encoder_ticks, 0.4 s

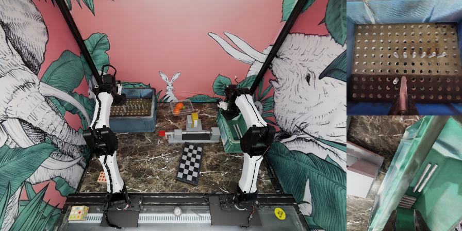R joints 3 121 123 -84 10 -27, 433 -313 180, 12 -17 -98, 47 -86 21, 22. L joints 10 123 131 -66 2 7, 520 375 240, 53 4 -85, 2 -100 -3, 11. Camera -120 43 879, 64 0 -77, 0 -100 0
2081,3430,3443,1093,2163,1737,22,2159,3446,3541,1296,2067,2132,11

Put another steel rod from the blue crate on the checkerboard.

2210,3415,3437,1072,2057,1482,27,2072,3297,3510,1324,2005,2112,10
